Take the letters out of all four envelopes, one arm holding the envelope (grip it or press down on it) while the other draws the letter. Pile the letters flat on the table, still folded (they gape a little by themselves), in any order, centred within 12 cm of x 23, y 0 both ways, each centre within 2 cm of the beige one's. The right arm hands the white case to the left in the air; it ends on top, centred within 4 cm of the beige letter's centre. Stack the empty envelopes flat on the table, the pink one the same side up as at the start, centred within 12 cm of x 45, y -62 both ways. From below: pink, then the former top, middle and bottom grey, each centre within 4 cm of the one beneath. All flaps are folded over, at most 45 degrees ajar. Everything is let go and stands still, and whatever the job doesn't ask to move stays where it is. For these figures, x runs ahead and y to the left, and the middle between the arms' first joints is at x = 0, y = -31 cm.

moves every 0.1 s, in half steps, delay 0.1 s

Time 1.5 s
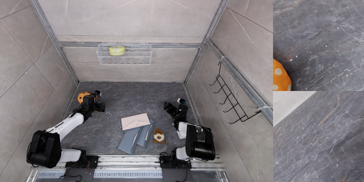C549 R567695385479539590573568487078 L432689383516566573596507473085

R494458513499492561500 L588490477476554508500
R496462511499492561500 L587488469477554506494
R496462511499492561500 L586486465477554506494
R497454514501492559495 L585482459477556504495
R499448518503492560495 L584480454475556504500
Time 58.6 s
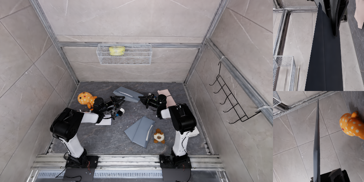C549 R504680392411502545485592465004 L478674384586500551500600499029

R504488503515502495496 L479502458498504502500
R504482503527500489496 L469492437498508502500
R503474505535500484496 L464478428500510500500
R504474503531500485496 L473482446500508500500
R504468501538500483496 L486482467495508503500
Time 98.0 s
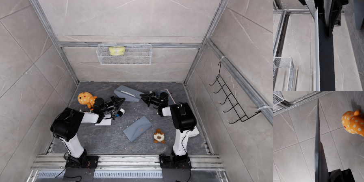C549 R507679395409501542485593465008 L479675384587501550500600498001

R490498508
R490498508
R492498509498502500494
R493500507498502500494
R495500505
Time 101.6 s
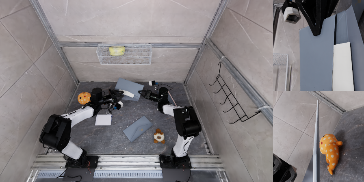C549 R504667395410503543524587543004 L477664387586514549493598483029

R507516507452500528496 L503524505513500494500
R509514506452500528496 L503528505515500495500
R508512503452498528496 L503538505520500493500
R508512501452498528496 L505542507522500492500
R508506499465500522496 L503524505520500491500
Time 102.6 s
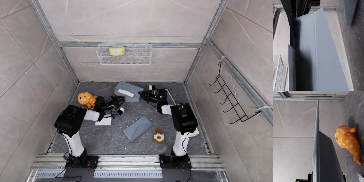C549 R504673398410503543502600498004 L477681389587505550497600494029

R508498491 L502482498509500496500
R508500491 L500486498505500497500
R508500491 L501484496
R505502493 L503480496
R503502492 L500474498
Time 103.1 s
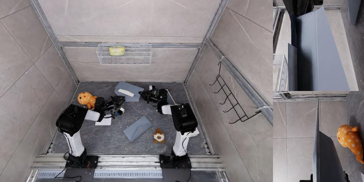C549 R505673397410502543500600496004 L477680389587502550499600498029

R501500494 L500468498
L502460498
L502456498
L502460498
L502464500
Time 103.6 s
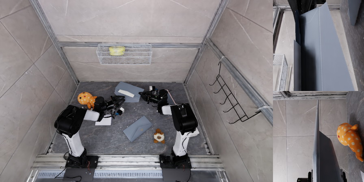C549 R505673397409502542500600496004 L477679388587503550498600496029

L502468502
L504470503
L504468503505500497500
L504468503507500497500
L502470500505500497500
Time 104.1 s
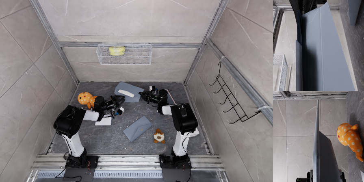C549 R505673397409502542500600496004 L477677388587503550498600496029

L502478500
L502492500
hold
L500504500
L498504502
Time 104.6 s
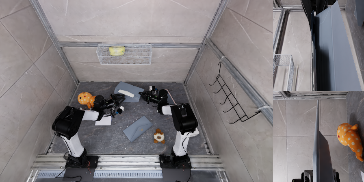C549 R505673397409502542500600496004 L478674388587501550500600498029

L498504502
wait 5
L503504505
L507504507
L513504517
L518504524
L519510530
L517516532
L514516525
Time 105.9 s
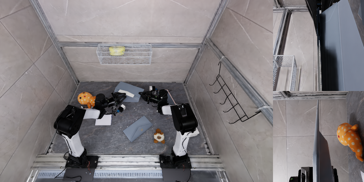C549 R505673397409502542500600496004 L480672392587500549500600500029

L511514518
L508512510
L505510505
L505512505496500501484
L506512503496500501484
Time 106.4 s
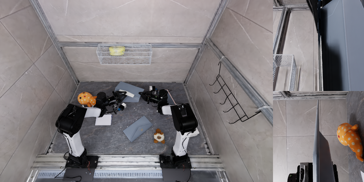C549 R505673397409502542500600496004 L481672394587500549500600499023

L506510503498500502491
L504510503
L504510503
L504510503
L504510503498500500491
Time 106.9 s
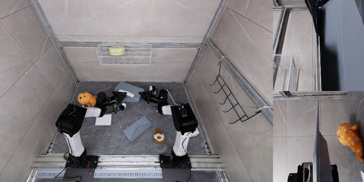C549 R505673397409502542500600496004 L481672394587501549500600499014

L502508500498500500491
hold
hold
hold
hold
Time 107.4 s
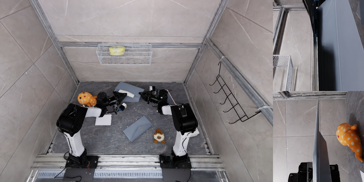C549 R505674397410502543500600496004 L482673394587501549500600498001

L500500500500500500496
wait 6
L494500489
L489498480
L478496453
L465494426
R500496502 L457494411498500502499
R501496504 L458490407495502503499
R501498504 L462490422
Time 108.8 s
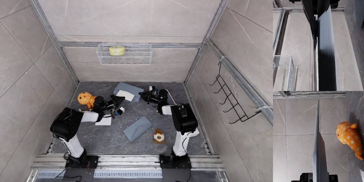C549 R505674396409502542501600496004 L478674384586502550499600497001

L466490431495502503499
L472496440493502505499
L475500447493502505499
L478504453493504505499
L481508460493504505499
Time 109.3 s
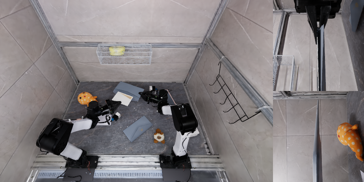C549 R505673396409502542500600497004 L472671372586504551499600494001

L484510467493504505499
L488508467495504505499
L487506469497504506499
L487508469497504504499
L487508469497504504499
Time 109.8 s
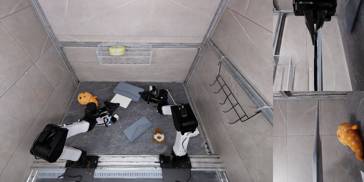C549 R505673396409502542500600497004 L470671368586507550497599490001

L489508472
L492504476
L493502480
L495504485
L495504485
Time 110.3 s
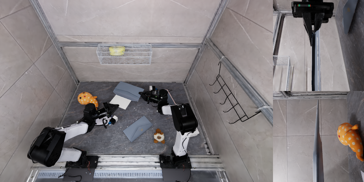C549 R505673396409501542500600497004 L469672367586509550496599489001

L495504485
L495504485
L496502487
L497500493
hold
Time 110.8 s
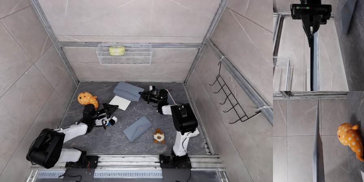C549 R505673397409501542500600497004 L468672365587509549496599489001

hold
hold
hold
L492506497494496501499
L485510493491492502499
L466520488481486505499
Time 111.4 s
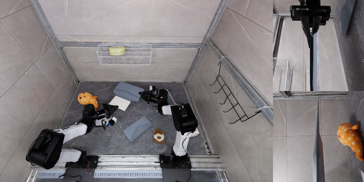C549 R505673397409502542500600497004 L468672364587510549495599489001

L452532485475480505499
L436546482464472508499
L431558479458470508499
L427566476451468509499
L425570474450468509499
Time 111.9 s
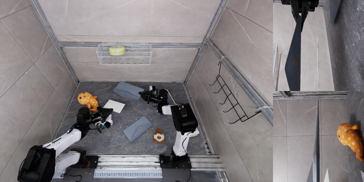C549 R505673397409502542500600497004 L456676360578520559494596474001

L426576470446468508499
L425578468446468508499
L427580466446470508499
L431580465448470509499
L456562472460482507499
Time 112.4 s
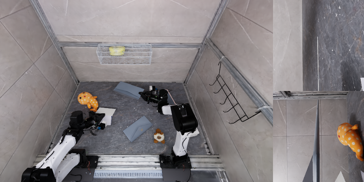C549 R505673397409502542500600497004 L442685355565538565498587451001

L470560476470488507499
L477558483479490504499
L478552488483490505499
L485548493489494504499
L492536499495496503499
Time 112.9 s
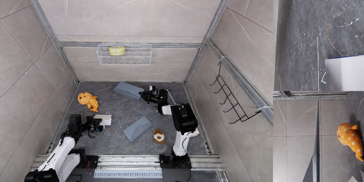C549 R505673397409502542500600497004 L436695351559550564501578438001

L493534503
L495526505
L494516511
L496508511
L496508511
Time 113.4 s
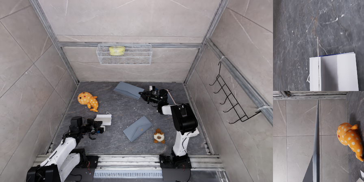C549 R505673397409502542500600496004 L436702350558552562501576435001

L496510509
L496514509
L496510509
L496502509
L496496509
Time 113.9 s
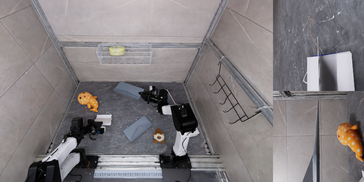C549 R505673397409502542500600496004 L436705350558553562501576435001

L497498508
L497498508
L497498506
L497500506
hold
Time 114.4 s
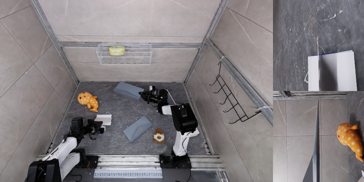C549 R505673397409502542500600496004 L435705351558552563501577436001

hold
hold
hold
hold
L500500500500500500515
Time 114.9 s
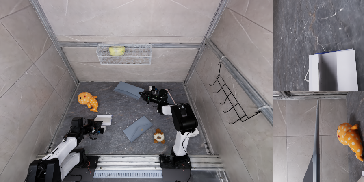C549 R505673397409502542500600496004 L435705351557552563501577436001

L500500500500500500515
L500498500500500500512
hold
hold
hold
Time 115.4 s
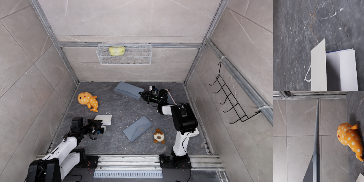C549 R505673397409502542500600496004 L435705351557552563501577436015

L500510500492500501500
L500518502484502499500
L501534506469502500507
L500540512462500499507
L501534514465500500507
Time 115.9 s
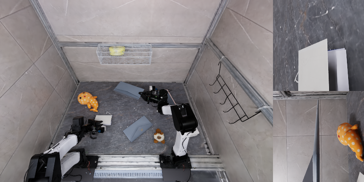C549 R505673397409502542500600496004 L435709351557558558501570429020

L500530510471500501500
L503514505482500501500
L502506502490500500500
L502498488
L502494476
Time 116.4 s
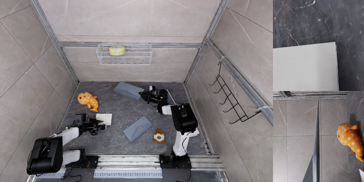C549 R505673397409502542500600496004 L435714353556567549501559419024

L503474462
L504458448
L511436453490504498500
L519420465486506497500
L545416500486516497494
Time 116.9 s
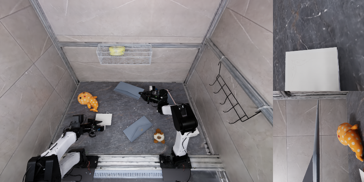C549 R505673397409502542500600496004 L435703349556565551500562422024

L569424521491524496494
L580452531491526496490
L575472536490522498493
L570474541494520499500
L552468540502514498500
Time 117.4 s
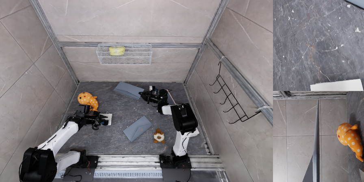C549 R505673397409502542500600496004 L448693354565566538486559421013

L553464544505514497495
L557466545505516497495
L570464552505522497500
L558468541505518497500
L555468543505518497500
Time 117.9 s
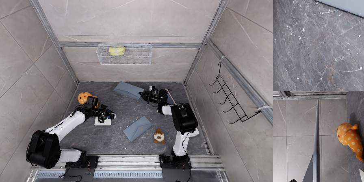C549 R505673397409502542500600496004 L460688362569566531477560424007

L559470545505518497500
L569470555503522496500
L554478536501518496500
L546478537499514496493
L543478543497510495493
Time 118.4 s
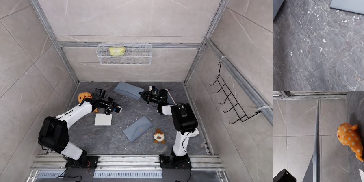C549 R505673397409502542500600496004 L470684374571565527470563429000

L549474556497510495500
L547450555497508495500
L542428548494508497500
L540420548492506497500
L540430548491506496500
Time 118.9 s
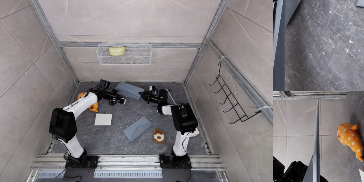C549 R505673397409502542500600496004 L478671389573562528469567433000

L540478548486506499500
L542514550484504501500
L536530537482504501500
L531514530484504499500
L529488528488502498500
